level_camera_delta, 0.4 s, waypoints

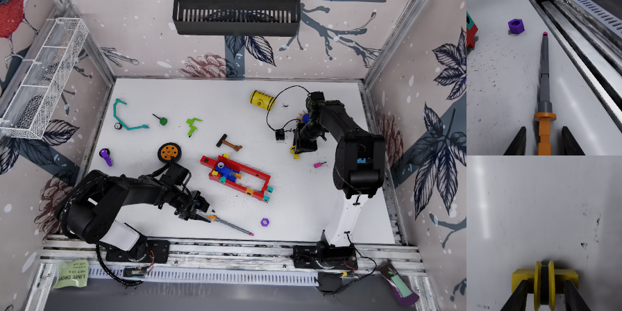R 231 870 475, -23 97 1, 2 -1 100, 36. L -91 893 225, 78 54 -30, -39 5 -92, 33. Camera 908, -1 89 45, 100 1 0

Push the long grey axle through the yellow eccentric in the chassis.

R499499500499500500464 L500500500500500500467
